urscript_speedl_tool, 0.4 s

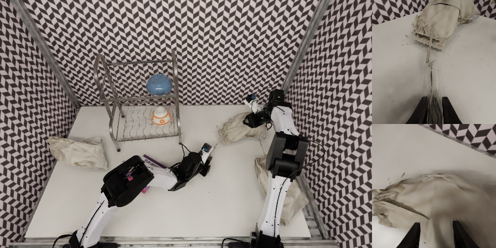R 304 791 665, -37 80 47, 84 8 54, 43. L 100 862 499, 59 41 69, 76 1 -65, 17. Camera 889, 0 78 63, 100 1 0

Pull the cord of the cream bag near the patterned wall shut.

speedl(in_tool([0.001, 0.000, 0.001, 0.00, 0.01, 0.01]), a=5) # right
rq_move(137) # right
speedl(in_tool([-0.006, -0.020, -0.034, -0.05, 0.00, 0.03]), a=5) # left
rq_move(255) # left
